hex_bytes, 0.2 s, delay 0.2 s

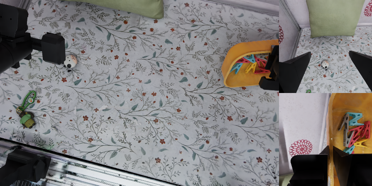R 402 591 281, 14 58 80, 2 81 -58, 3. L -240 487 272, 19 67 72, 97 -1 -24, 85. Camera 760, 1 97 24, 100 -1 0

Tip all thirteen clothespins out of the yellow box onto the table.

7CA7AC87288084B7DDFFF800800800800800800037
